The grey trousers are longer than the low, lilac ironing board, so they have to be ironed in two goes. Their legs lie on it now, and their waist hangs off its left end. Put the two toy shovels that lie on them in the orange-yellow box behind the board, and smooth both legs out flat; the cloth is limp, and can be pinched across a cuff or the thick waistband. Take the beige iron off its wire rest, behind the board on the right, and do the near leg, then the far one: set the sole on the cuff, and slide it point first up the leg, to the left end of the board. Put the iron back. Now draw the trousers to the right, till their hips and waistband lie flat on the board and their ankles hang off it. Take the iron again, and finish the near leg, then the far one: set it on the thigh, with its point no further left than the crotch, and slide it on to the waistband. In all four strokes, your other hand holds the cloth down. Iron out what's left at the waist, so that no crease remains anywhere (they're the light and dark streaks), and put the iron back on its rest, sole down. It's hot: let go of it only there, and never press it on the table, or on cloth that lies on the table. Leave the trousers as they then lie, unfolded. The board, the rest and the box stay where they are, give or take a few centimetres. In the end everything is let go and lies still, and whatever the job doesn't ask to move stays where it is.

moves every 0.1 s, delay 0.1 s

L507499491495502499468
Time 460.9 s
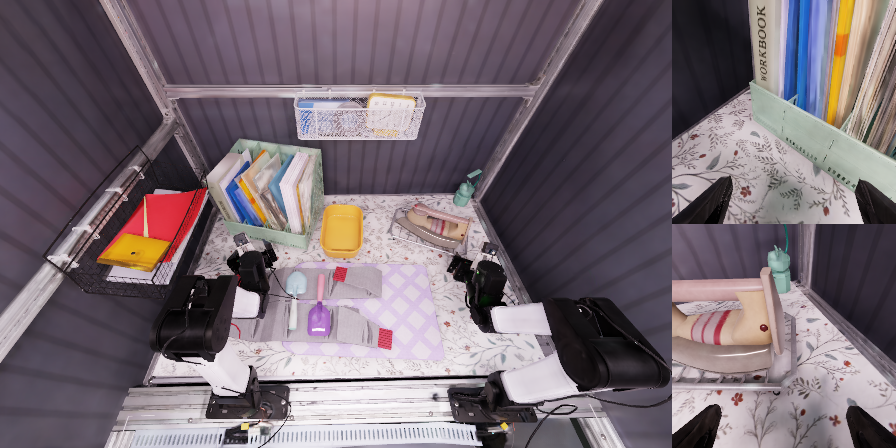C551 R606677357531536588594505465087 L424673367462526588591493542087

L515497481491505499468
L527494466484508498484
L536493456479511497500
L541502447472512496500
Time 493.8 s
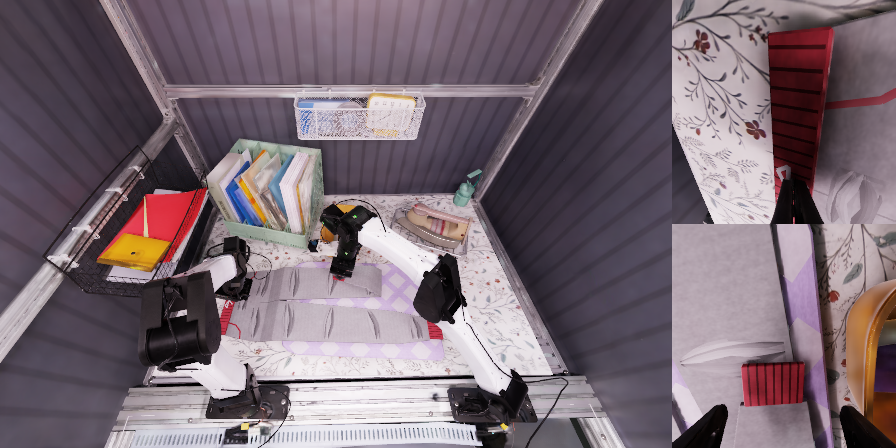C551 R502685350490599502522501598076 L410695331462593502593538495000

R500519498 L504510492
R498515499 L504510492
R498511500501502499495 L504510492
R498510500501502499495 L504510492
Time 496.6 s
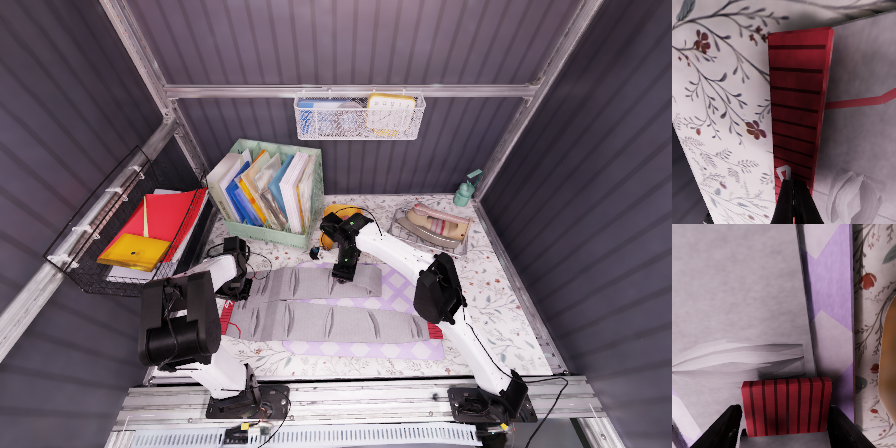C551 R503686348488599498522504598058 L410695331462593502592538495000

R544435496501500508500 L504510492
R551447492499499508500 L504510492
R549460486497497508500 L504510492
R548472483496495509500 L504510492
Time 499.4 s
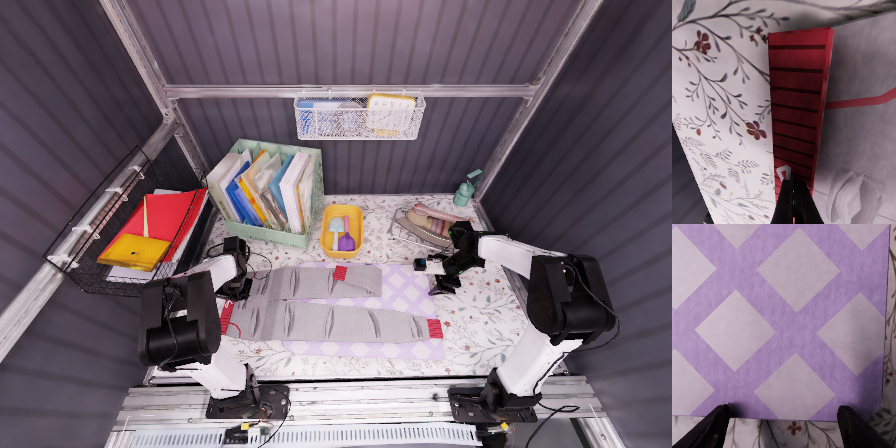C551 R572692342460592500501500600074 L410695331462593502592538495000

R497498497 L504510492
R497498497 L504510492
R498498497 L504510492
R499498498 L504510492
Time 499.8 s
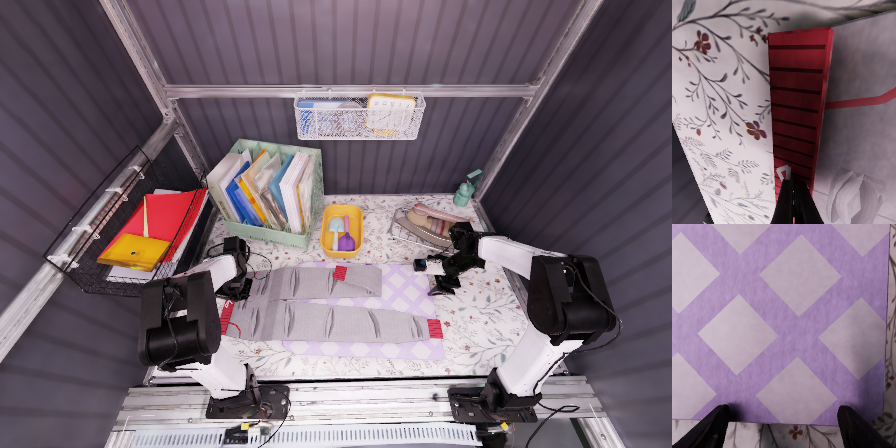C551 R571692341458591500501501600074 L410695331462593502592538495000

R500498499 L504510492
L504510492
L504510492
L504510492
L504510492
L504510492
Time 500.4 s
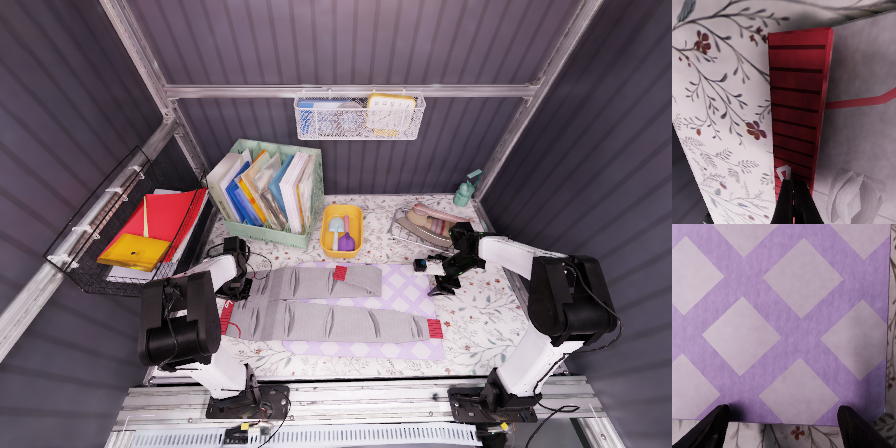C551 R571692341458591500501501600074 L410695331462593502592538495000

L504510492
L504510492
L504510492
R498486501500501498500 L504510492
R495473501500502497500 L504510492
R479460505500504494500 L504510492
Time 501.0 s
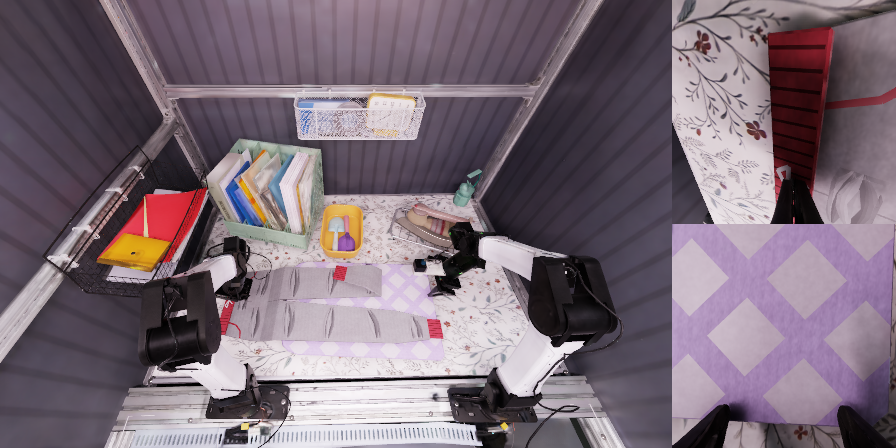C551 R570689340458591499500501600074 L410695331462593502592538495000

R467455507500506492500 L504510492
R450471507498508490500 L504510492
R443488506496511489500 L504510492
R440502508495514488500 L504510492
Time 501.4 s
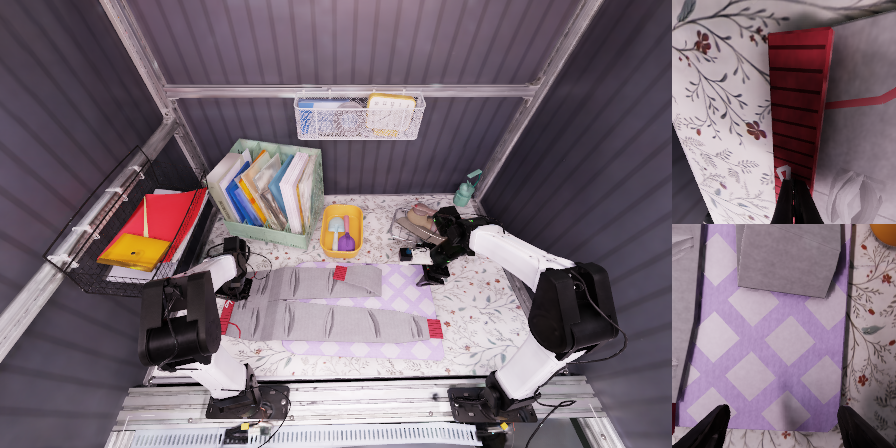C551 R552675342463593502499497600074 L410695331462593502592538495000

R440510513494515488500 L504510492
R440515517495516487500 L504510492
R441514517496516487500 L504510492
R440512516497516487500 L504510492
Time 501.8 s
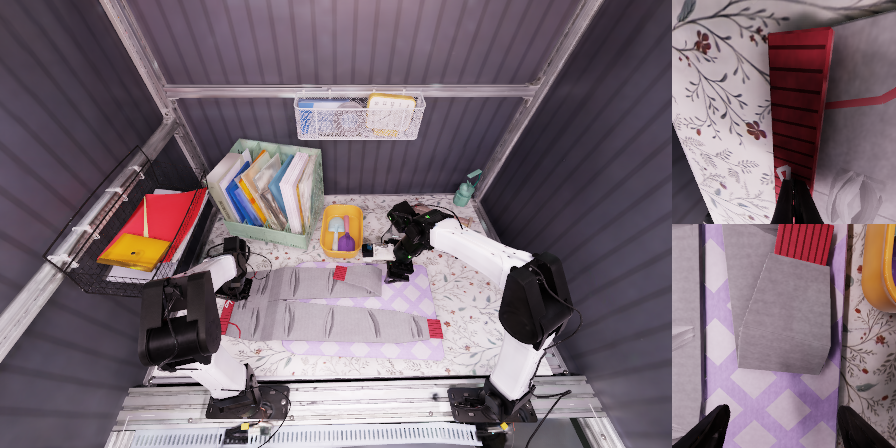C551 R529675345471596501506501600074 L410695331462593502592538495000

R440511516498516487500 L504510492
R445513514498515488500 L504510492
R452516512497514487500 L504510492
R469517508496512488500 L504510492
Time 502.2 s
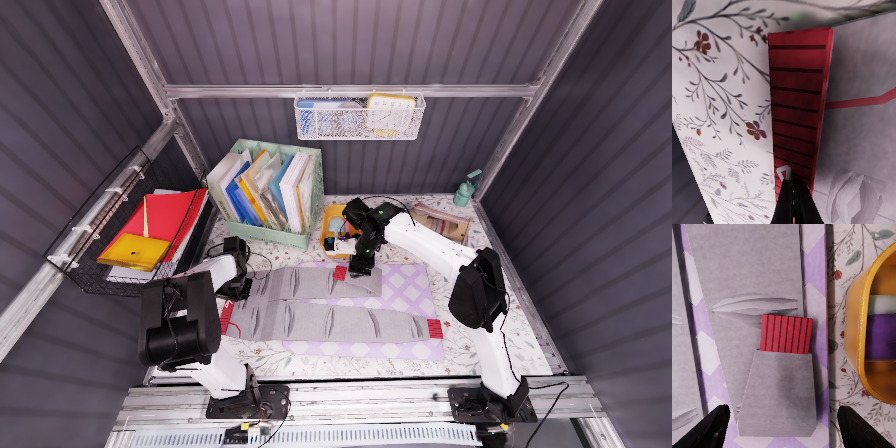C551 R505674349477597504514499599074 L410695331462593502592538495000

R482518505496510488500 L504510492
R500518500496508489500 L504510492
R510518498496507490500 L504510492
R514519496496505491500 L504510492
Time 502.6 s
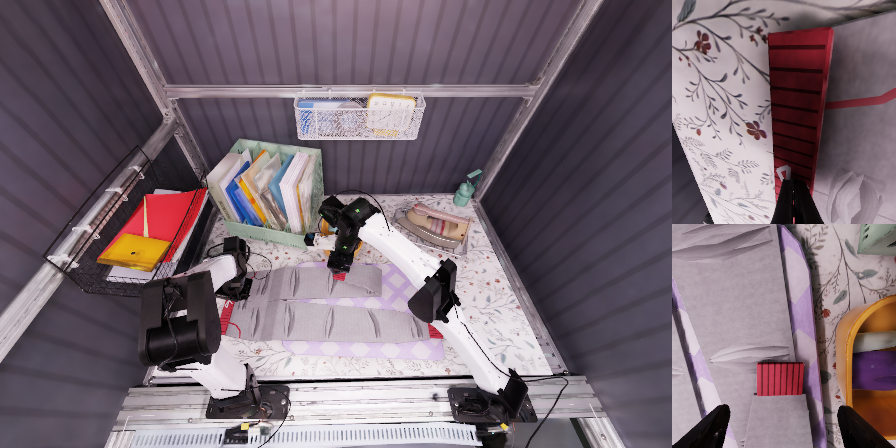C551 R498674351482598504520500598074 L410695331462593502592538495000

R510517500498504494500 L504510492
R506514504500503496500 L504510492
R502506507502503498500 L504510492
R498498510504502501500 L504510492
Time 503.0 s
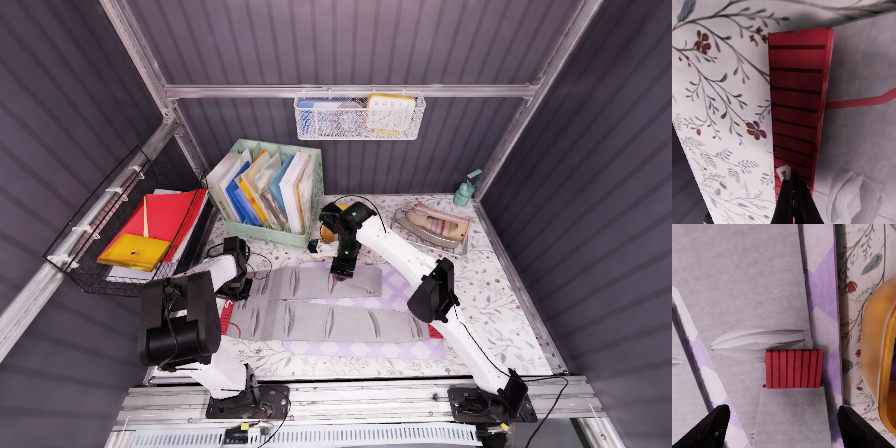C551 R501679349489599499522504598074 L410695331462593502592538495000

R498499508503501501500 L504510492
R501507503 L504510492
R502509502 L504510492
R501509501 L504510492
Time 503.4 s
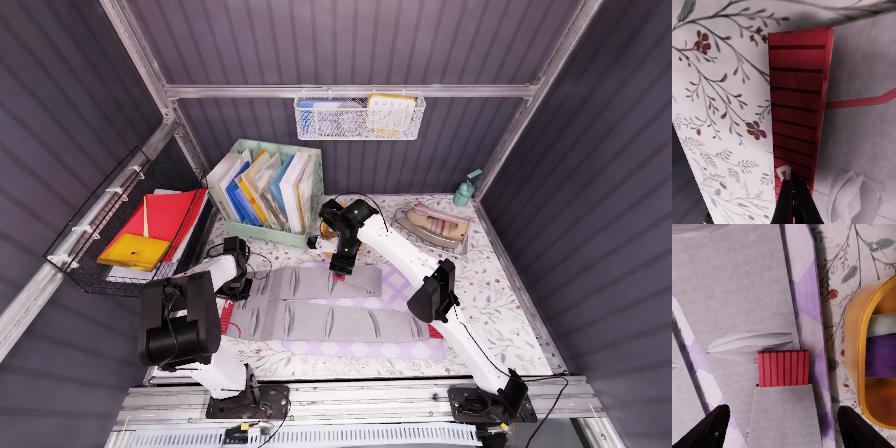C551 R500676350487599503522500597074 L410695331462593502592538495000

R501509500 L504510492
R500507500 L504510492
R500504500 L504510492
R500503499 L504510492
